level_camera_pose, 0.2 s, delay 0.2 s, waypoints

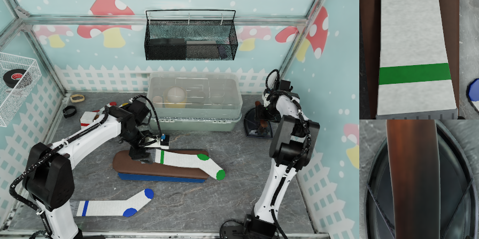R 405 792 618, 2 93 36, 100 1 -8, 62. L -99 744 396, 39 92 -7, -8 -5 -100, 58. Camera 871, 1 79 61, 100 -2 0
R601698404502593536600501492062 L475686349539592493492495400058

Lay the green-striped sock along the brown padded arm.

R601698407503589545600500494060 L461694350522598497491499400017
